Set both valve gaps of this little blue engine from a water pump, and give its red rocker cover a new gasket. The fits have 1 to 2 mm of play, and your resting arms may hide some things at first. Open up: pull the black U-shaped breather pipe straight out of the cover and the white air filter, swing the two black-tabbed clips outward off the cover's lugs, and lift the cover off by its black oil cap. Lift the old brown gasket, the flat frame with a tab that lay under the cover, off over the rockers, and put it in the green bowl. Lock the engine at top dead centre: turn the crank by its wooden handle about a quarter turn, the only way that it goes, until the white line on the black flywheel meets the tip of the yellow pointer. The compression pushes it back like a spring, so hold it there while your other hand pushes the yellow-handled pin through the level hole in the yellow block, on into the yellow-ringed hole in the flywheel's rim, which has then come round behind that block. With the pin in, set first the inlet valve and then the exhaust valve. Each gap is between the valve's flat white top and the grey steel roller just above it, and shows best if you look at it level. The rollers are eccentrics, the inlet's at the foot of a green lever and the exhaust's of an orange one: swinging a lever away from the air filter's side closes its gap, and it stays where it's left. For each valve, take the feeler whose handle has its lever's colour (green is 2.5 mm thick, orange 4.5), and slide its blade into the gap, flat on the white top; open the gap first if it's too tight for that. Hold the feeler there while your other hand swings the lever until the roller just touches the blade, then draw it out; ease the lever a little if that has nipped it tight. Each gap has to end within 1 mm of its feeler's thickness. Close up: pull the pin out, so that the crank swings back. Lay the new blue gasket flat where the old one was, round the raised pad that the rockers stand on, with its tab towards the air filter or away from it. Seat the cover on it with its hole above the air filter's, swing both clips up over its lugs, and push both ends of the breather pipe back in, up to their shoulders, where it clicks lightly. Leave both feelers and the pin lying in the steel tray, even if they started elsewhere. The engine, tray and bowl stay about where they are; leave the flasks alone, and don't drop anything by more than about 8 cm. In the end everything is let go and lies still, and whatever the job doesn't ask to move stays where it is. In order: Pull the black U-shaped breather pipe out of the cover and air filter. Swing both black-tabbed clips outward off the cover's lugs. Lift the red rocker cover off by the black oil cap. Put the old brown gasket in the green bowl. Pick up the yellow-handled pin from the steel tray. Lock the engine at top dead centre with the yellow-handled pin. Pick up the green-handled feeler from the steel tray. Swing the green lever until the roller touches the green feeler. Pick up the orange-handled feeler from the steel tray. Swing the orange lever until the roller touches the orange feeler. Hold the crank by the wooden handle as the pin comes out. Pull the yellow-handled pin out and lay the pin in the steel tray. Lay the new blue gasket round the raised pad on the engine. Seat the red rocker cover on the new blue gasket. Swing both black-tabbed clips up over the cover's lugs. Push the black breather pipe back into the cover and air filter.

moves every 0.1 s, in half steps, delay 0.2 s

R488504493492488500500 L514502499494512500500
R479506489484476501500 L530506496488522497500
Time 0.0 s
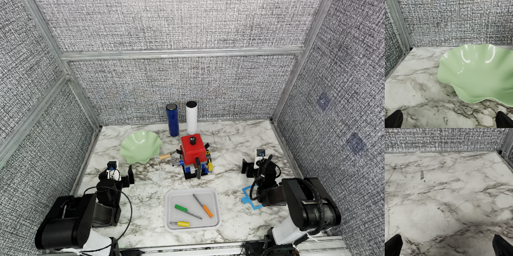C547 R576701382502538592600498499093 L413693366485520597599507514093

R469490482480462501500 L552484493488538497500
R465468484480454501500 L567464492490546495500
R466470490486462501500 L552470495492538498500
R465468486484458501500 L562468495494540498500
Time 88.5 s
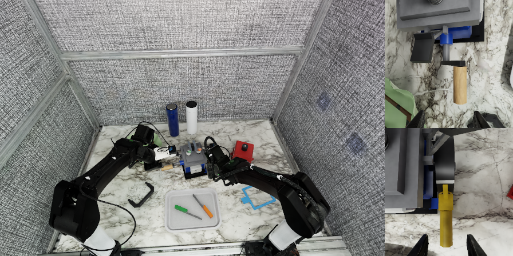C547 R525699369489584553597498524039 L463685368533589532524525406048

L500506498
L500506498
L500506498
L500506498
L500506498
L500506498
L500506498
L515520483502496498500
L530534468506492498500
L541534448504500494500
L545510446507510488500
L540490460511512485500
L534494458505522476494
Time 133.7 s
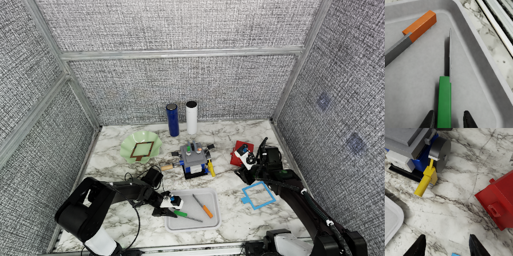C547 R549687358458573554578498563042 L482714321572567479474496403029

R470518468504524498500 L494442502494498500500
R470516470506526500500 L495444510494492504500
R468516470506524500500 L497446520496488508500
R466516470506524502494 L508448538500482508500
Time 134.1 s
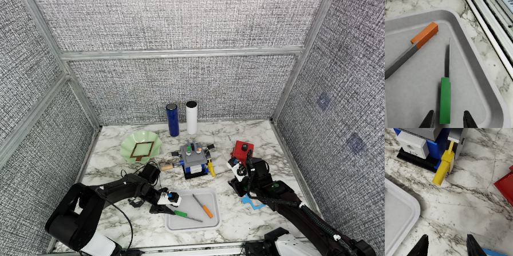C547 R542693348463576553580496561039 L481705322572566479475497403029

R464514472506524502494 L517450551502478508500
R460516470506524504500 L527450564506474508500
R475506489508524506500 L523464547504480506500
R472506490506522506500 L526466545502480508500
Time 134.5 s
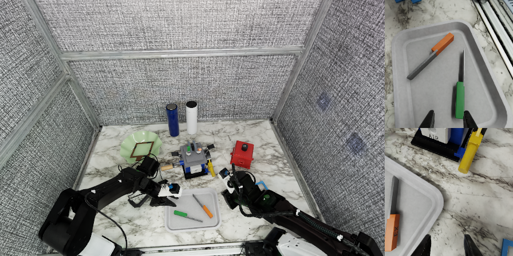C547 R533699338466578552580495560033 L482697329572568488484499401029

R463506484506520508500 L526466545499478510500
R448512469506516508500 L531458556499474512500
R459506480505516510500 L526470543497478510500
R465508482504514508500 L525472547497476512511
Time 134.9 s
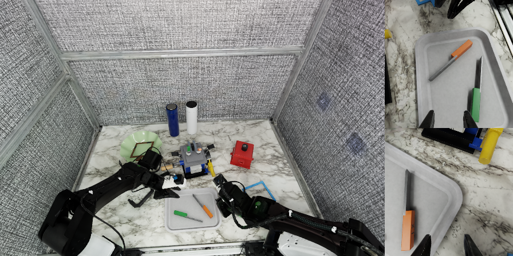C547 R527703331467579551581495559033 L486691336571571497494502400029

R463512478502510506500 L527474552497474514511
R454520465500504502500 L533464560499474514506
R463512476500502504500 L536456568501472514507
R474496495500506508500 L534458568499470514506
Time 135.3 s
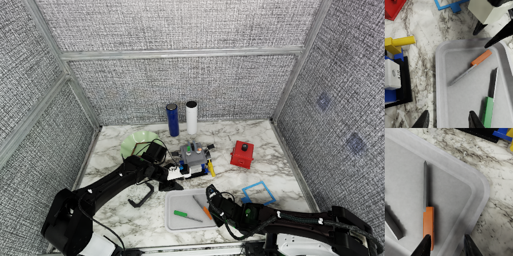C547 R522709323469582548580494560033 L490684344568574505504504400039

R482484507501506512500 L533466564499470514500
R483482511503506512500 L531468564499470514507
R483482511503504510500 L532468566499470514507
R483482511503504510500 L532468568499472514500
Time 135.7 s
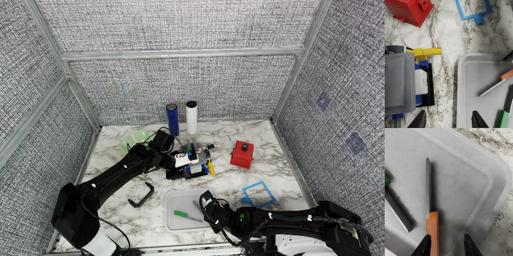C547 R520711321470583546580495560033 L496675353563576515515507401048

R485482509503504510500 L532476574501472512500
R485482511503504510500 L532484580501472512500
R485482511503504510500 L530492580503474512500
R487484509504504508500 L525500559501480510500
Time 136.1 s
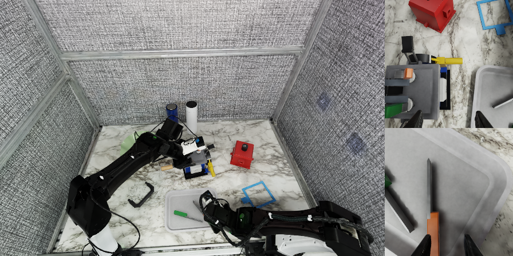C547 R520711321469583546580496560033 L501668365557578525527511404052

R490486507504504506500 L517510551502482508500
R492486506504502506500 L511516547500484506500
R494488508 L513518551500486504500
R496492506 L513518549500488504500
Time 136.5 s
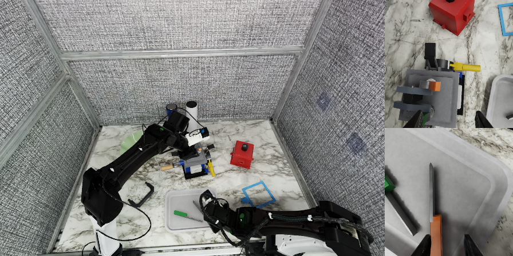C547 R519710321467582547580498560033 L503667373552580530534513407052

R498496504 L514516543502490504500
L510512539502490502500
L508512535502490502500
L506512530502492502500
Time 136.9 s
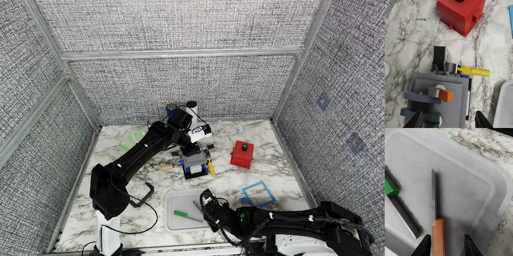C547 R518708322466581548581498559033 L505668378550580532536514408052

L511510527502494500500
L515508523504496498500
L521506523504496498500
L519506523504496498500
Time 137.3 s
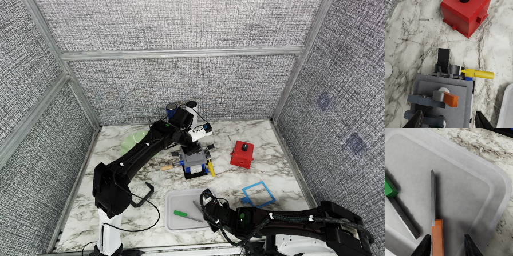C547 R518708322466581549581498559033 L505669379550580533537514408052

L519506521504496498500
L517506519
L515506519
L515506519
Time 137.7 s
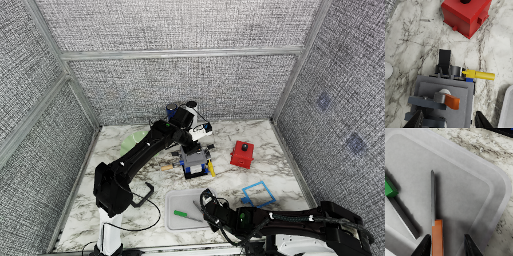C547 R518708322466581549581498559033 L506669380550580533538514408052

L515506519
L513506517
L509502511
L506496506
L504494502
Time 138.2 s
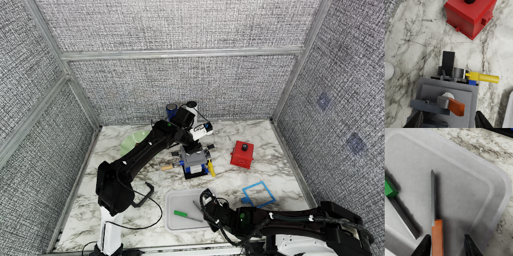C547 R518708322466581549581498559033 L506670382549580534539515409052

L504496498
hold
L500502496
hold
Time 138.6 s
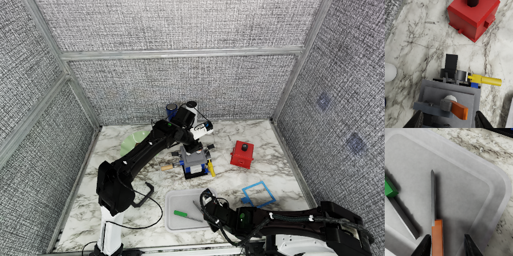C547 R518708322466581549581498559033 L507669383550579536540516410052

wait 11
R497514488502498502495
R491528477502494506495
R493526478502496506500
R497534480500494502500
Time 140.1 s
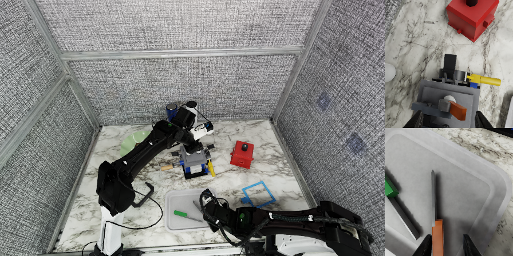C547 R517709321465580548580499560029 L507670383549579535540516410052

R493530484500494502500
R493534484498492502500
R499530484498492500500
R502524492
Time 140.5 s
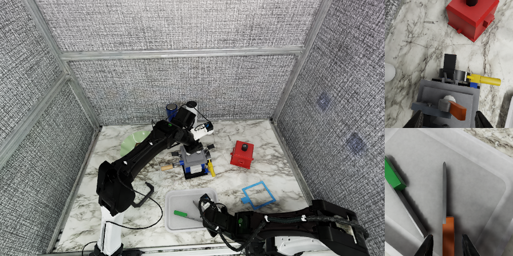C547 R516714318463580547578499563029 L507670382549579535540515410052

R502522494
R506526496496498498500
R508530498
R508524498
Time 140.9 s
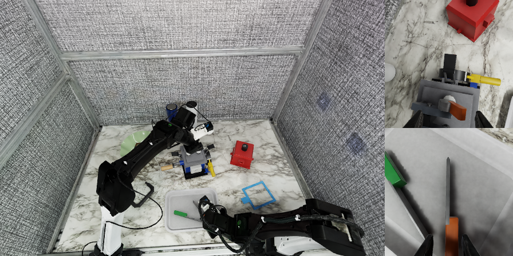C547 R515716318462580547577500564029 L507670382549579535540515410052

R508520500500500498500
R506518504502502498500
R508516502
R510514503
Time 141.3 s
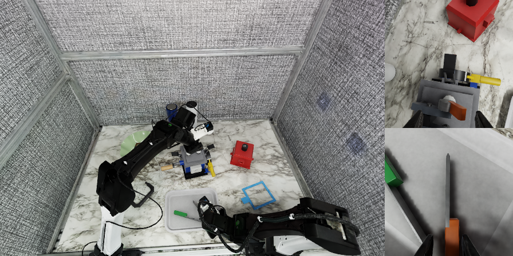C547 R515718318462580546577500563029 L507670382549579535540515410052

R510508501
R512508501
R514510499
R514510501
